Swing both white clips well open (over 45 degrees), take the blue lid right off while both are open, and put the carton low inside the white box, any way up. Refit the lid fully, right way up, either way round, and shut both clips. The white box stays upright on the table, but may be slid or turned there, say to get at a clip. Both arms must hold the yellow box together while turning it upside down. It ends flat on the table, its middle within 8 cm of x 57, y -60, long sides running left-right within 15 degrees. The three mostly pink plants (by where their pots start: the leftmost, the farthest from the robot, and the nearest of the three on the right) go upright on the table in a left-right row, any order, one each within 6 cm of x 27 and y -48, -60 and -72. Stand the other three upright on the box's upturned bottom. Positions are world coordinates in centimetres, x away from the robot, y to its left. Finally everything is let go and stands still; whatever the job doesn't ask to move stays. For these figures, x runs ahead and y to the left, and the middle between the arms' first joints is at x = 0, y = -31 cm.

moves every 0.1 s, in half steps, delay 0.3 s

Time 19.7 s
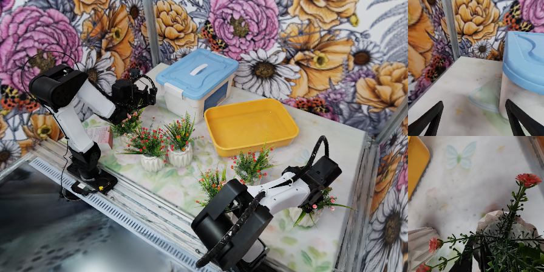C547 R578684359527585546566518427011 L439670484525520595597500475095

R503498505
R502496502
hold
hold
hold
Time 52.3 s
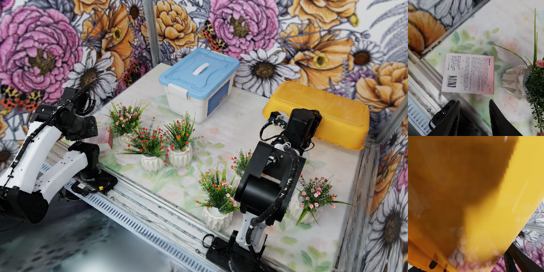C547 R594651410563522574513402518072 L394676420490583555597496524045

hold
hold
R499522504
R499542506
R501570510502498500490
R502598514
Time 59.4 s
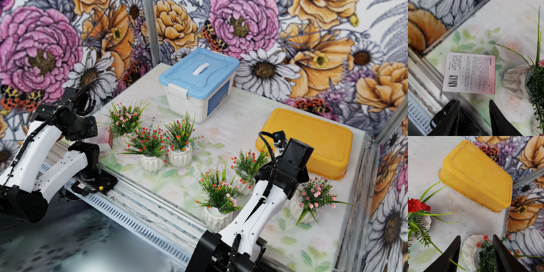C547 R567663367543563565590462478048 L394676420489583554597497524045

R437570400498546556500
R447572416491538549500
R461568436484526538500
R469564449480516529500
R478558458477510523500
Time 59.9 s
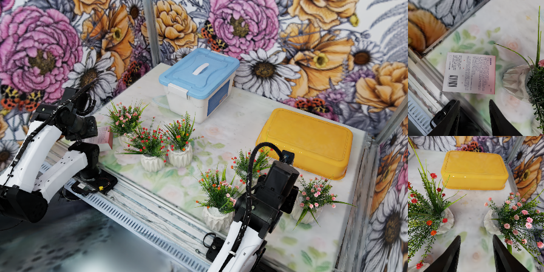C547 R557663351546561565583495445048 L394676420489583554597497524045

R481554463477506517500
R481550465478502515500
R481550465478502513500
R482544469478500513500
R484536473482500510500
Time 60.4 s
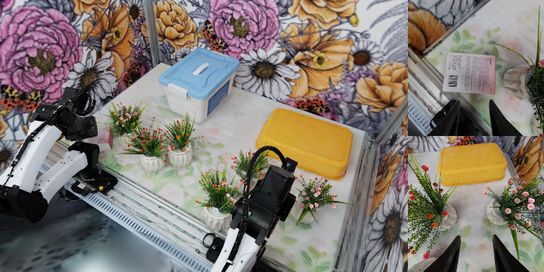C547 R556665349545564562580501440048 L394676420489583554597497524045

R487526478487500508500
R490518484489500507500
R493512491493500503500
R497504495
hold
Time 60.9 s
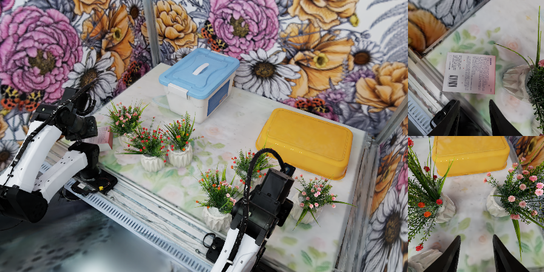C547 R554670346542571557580501440048 L394676420489583554597497524045

hold
R502496502
R501496504
R501496504
R501496504
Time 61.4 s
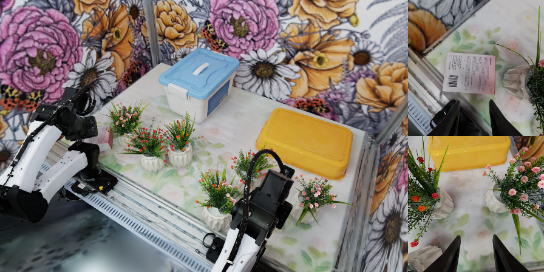C547 R553671345542572555580500440048 L394676420489583554597497524045

R502496502
R502496502
R502496502
R499496504
R499498504
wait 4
R497500524494490499500
R495502550490480499500
R493502590482468495500
R499498619479466491500
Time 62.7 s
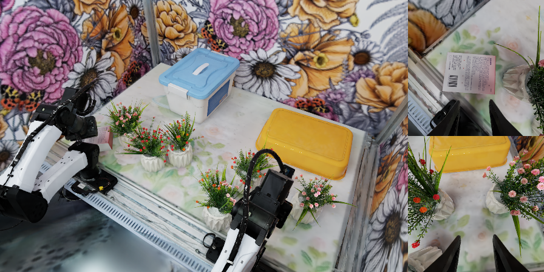C547 R553671346541572556581500441048 L394676420489583554597497524045

R504484642486468482500
R508470657497472475500
R511476639508480473500
R511488619512486475500
R512508572513494480500
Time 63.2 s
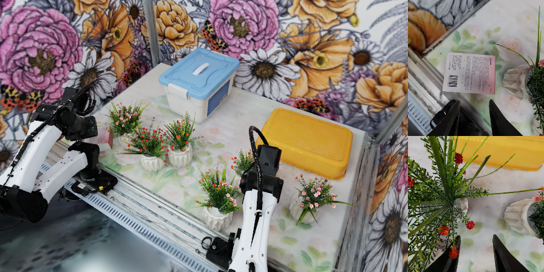C547 R549676369527583549594489467048 L394676420489583554597497524045

R512528542510498485500
R512536518507500491500
R509544505503500494500
R507526505
R507510507
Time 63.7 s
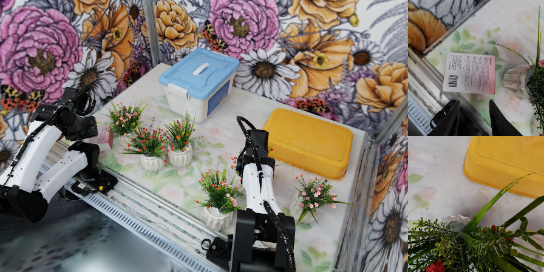C547 R549681380531578555594483471048 L394676420489583554597497524045

R507502505
R506504501
R507506497
R505508495494500497500
R505508495
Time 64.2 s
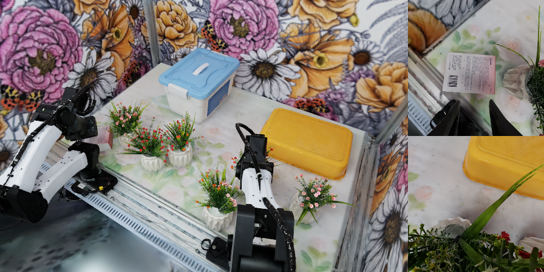C547 R549683382531576557594483471048 L394676420489583554597497524045

R503506496
R503504496
hold
hold
hold
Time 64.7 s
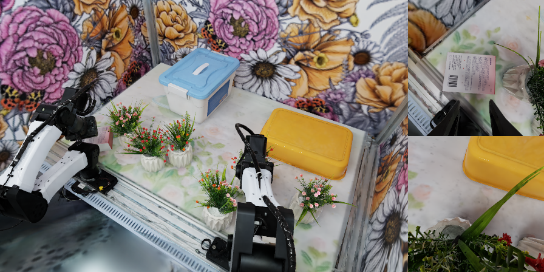C547 R550684381532577556594481472048 L394676420489583554597497524045

R500502498500502500460
R500502498500502500460
R500502498500502500472
R498502498500500502490
R498502498500500502490
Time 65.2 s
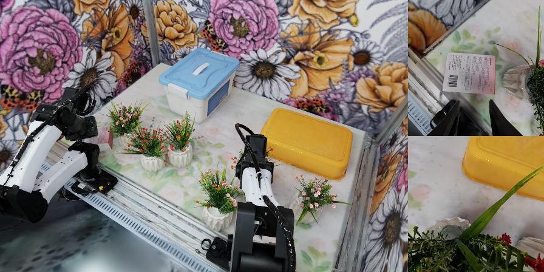C547 R550684381533576556594481472011 L394676420489583554597497524045

R498502498498500502490
R496502497
R498502498
hold
hold
hold
R498502498
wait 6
R498480500
R500456502
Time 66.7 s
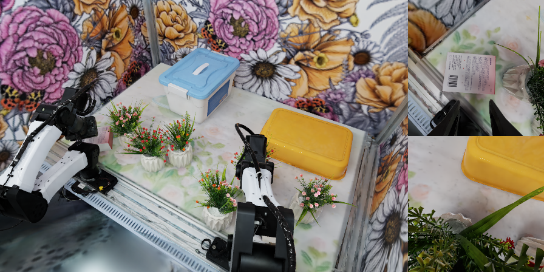C547 R550684381533577555594480472010 L394676420489583554597497524045

R499414504
R500372512508500499490
R507336525517502496490
R512324528521502495490
R546364533519508497490
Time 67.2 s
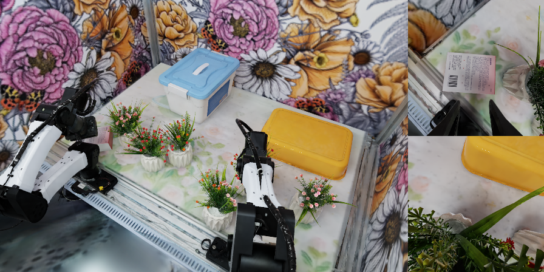C547 R549679378531582547594480474010 L394676420489583554597497524045

R577406539513512496490
R614450553508518497490
R628466569509516495490
R636458584517514492490
R640446595524514487490
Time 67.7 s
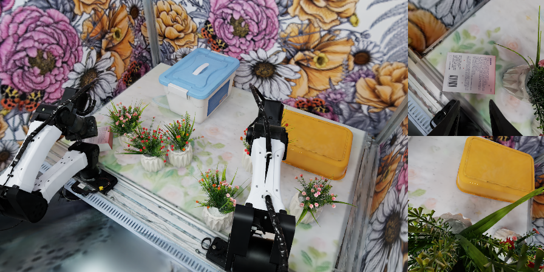C547 R560658382535582546592481465010 L394676420489583554597497524045

R645436601529514484490
R649434602529514482490
R653436601527516482490
R654438597525518481490
R654440593523518481490
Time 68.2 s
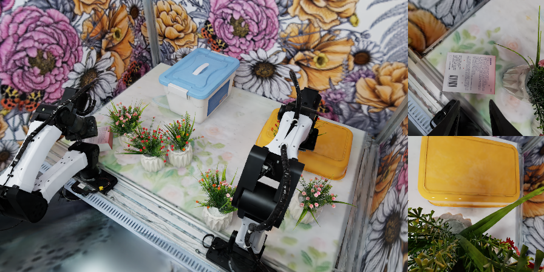C547 R586661393538585536586482452010 L394676420489583554597497524045

R653442586521520483490
R647446575518520484490
R638450568516520486490
R619456555514520486490
R605460545512518488490
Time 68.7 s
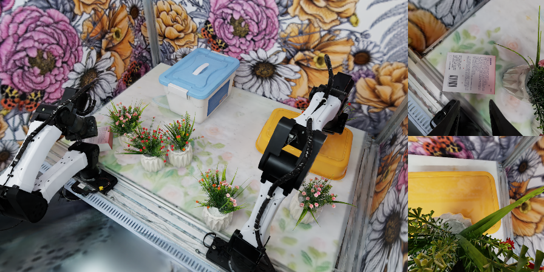C547 R614658409545582535579482441010 L394676420489583554597497524045

R582482532510516487490
R567502524508514489490
R545518512508510489490
R535520513510508487490
R530504514512506484490
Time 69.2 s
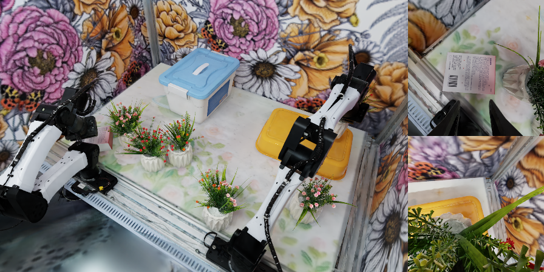C547 R631660416548582531573482434010 L394676420489583554597497524045

R526500514512504484490
R523498509508504487490
R521496507506504489490
R520496505505504491490
R518496505503504490490
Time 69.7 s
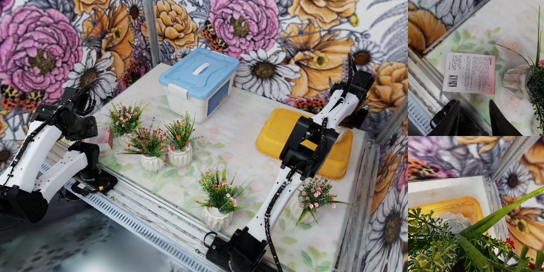C547 R633665417550580532571482432010 L394676420489583554597497524045

R518496505503504490490
R518496505503504492490
R516496502503502492490
R512496502503502494490
R510496501
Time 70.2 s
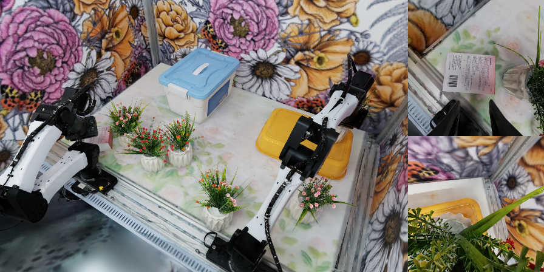C547 R634665418552579533571482432010 L394676420489583554597497524045

R504496499
R502496498
R502496498
R503496496
R502496498
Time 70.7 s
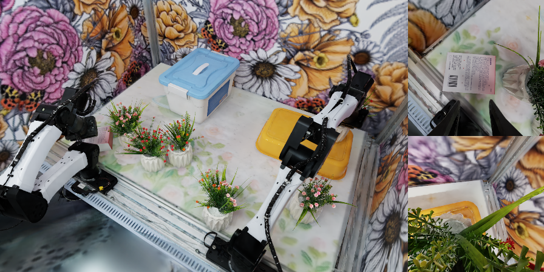C547 R635665418554578533570481431010 L394676420489583554597497524045

R502496498
R502496498
R502496498
R502496498
R502498498
hold
R502496498
R502496498
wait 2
R495498503
R495498503
R497500504500498500526
R498502502500498500526
R500478502503500494520
R499456504507498491500
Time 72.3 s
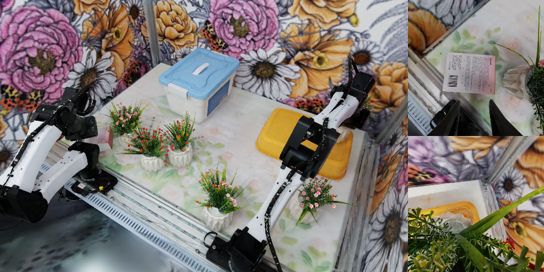C547 R636665418554578533569481431015 L394676420489583554597497524045

R497424504512498484500
R495394505515498478500
R458398494512490484500
R423416489507482493500
R380454475497474504500
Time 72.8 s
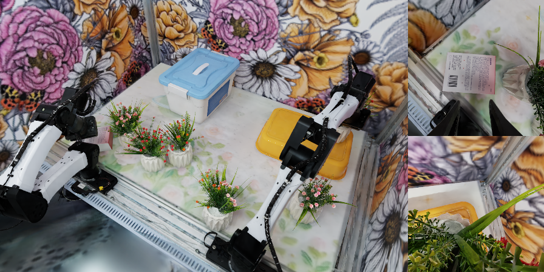C547 R637662417557576533568479430035 L394676420489583554597497524045

R351480479494464511500
R331504480492458517506
R327510481493456519506
R327510477495454518505
R328510474497454518500
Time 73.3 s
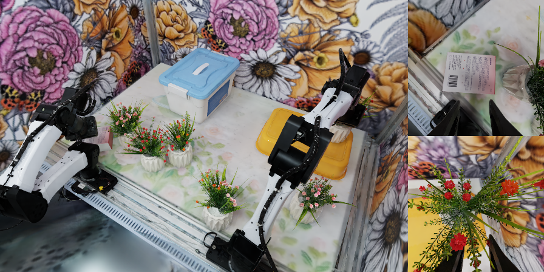C547 R618654409552577536575477438037 L394676420489583554597497524045

R327512469500452516500
R327512469500450516500
R327514469502448514505
R326514471504446515505
R325518467504444515500
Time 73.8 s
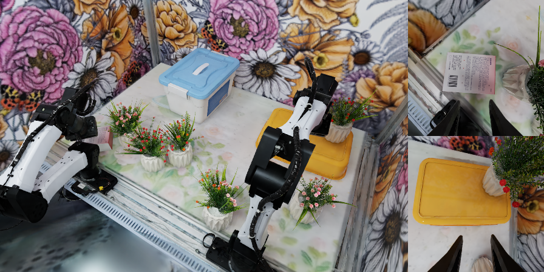C547 R587657400535583543590482461042 L394676420489583554597497524045

R327518467506442515500
R327518465506438513500
R325520463508436513500
R326520461508432513500
R326518461508430515500
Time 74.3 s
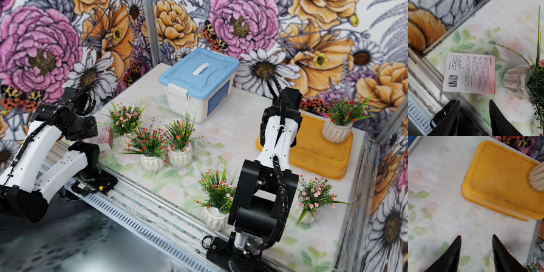C547 R555660393515584552599488492046 L394676420489583554597497524045

R328516461508426515500
R328516461508424515500
R328518457506422517500
R329518455504422517500
R329516453504422517500
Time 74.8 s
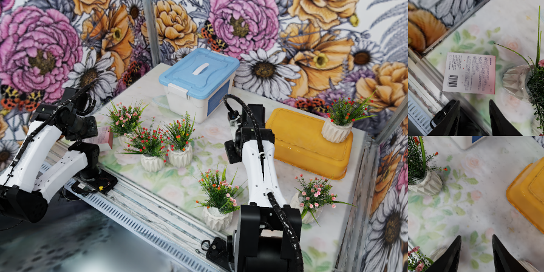C547 R523664384487583555594492534046 L394676420489583554597497524045

R329516451502422516500
R345514456500428516500
R360516460498436516500
R390514466496448514500
R409506471498458512500
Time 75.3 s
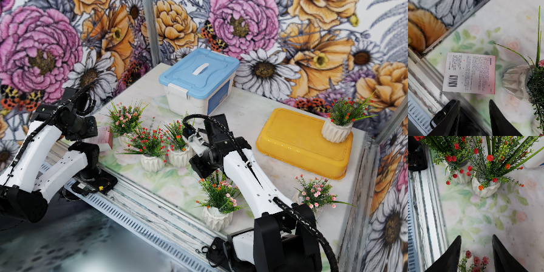C547 R491668376458581542567496574046 L394676420489583554597497524045

R440498479498472512500
R460492486501482510500
R471488492501488510500
R475490490499488510500
R477492489499488508500
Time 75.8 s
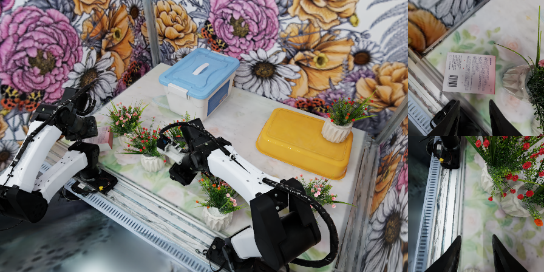C547 R478672372449580531550499586046 L394676420489583554597497524045

R477492489499488508500
R481494491499490506500
R487496494497494506500
R492496499
R496496501
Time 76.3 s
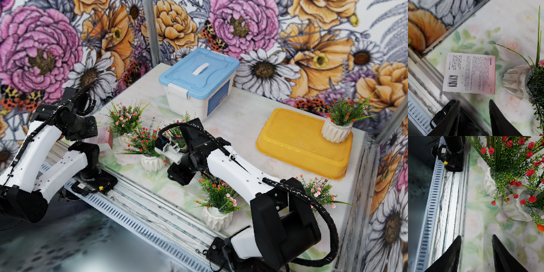C547 R476671372446579529547500588046 L394676420489583554597497524045

R498494502
R500496502
hold
hold
hold
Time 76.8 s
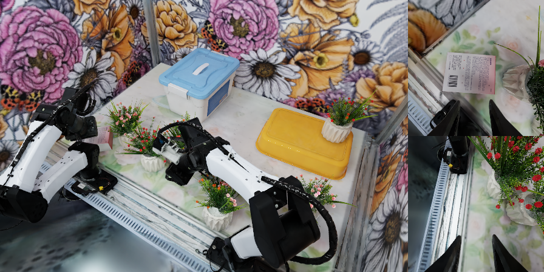C547 R475670371444578527546502589046 L394676420489583554597497524045

R486500516496506499500
R469500530492510501500
R439502558488518502500
R420506578486526502500
R408504596485534504500
R404502606487540506500
R408500604490544511500
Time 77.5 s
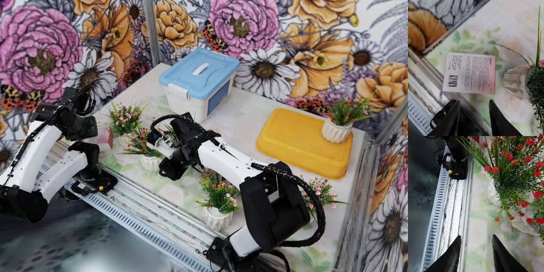C547 R466671378444579524548508587046 L394676420489583554597497524045

R411502602492546511500
R432518581492542511500
R448534567495536509500
R480554542497528504500
R496562526500520502500
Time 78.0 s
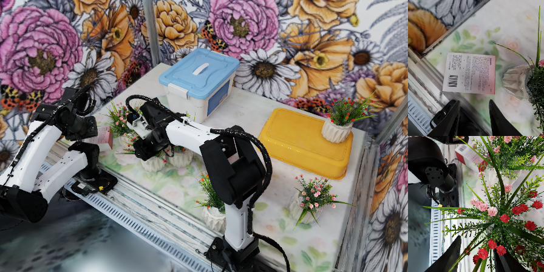C547 R445671396444578530564517575046 L394676420489583554597497524045

R504556517502512500500
R509558507500508498500
R509546507501508496500
R509536505501506496500
R509526505501506496500
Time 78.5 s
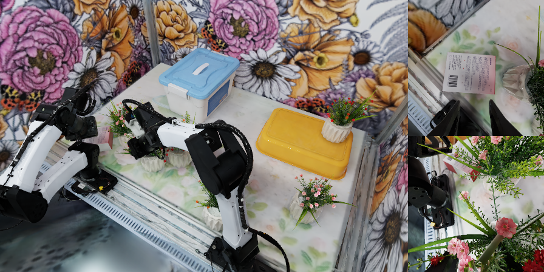C547 R442679401444576533570521569046 L394676420489583554597497524045

R512524504501506496500
R512528500499506494500
R514528500497506493500
R512526498497504493500
R508518499
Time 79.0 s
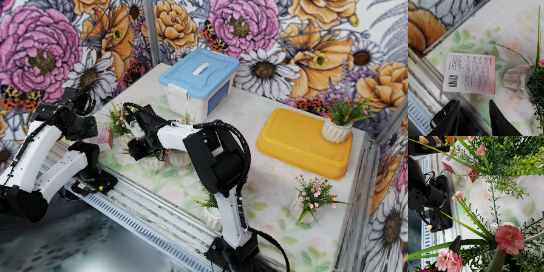C547 R441680401444575535570521569046 L394676420489583554597497524045

R506510501
hold
hold
hold
R500498500500500500460
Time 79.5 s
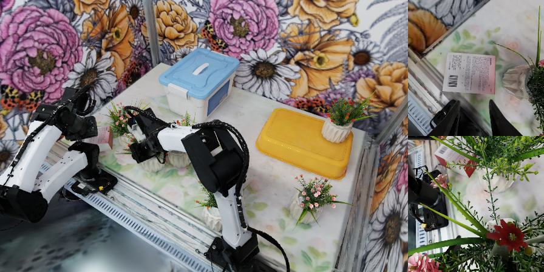C547 R443684401447577535572520567046 L394676420489583554597497524045

R500498500500500500460
R498498500500500500474
R502500498500500500491
R500500498500500500491
R502500498500500500491
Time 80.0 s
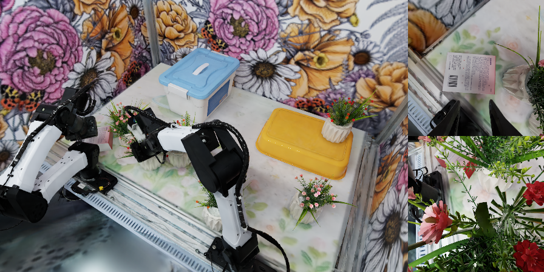C547 R443684401446577535572520567009 L394676420489583554597497524045

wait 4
R500478500
R498454500
R498410500
R498366502
R493324509507500505491
R490296511513500510491
R522312515513506510491
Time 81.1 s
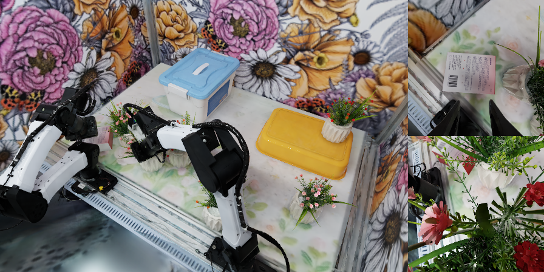C547 R444681400450581530573520565009 L394676420489583554597497524045

R556344518511512508491
R601396527507522505491
R635430543506530503491
R648444551508534503491
R646450551510532503491
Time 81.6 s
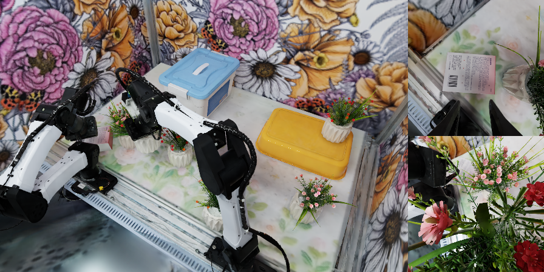C547 R447657403450579534575520563009 L394676420489583554597497524045

R639450548512530504491
R634448549515528506492
R634446549515528506492
R634446551517528506492
R632444553518526505492
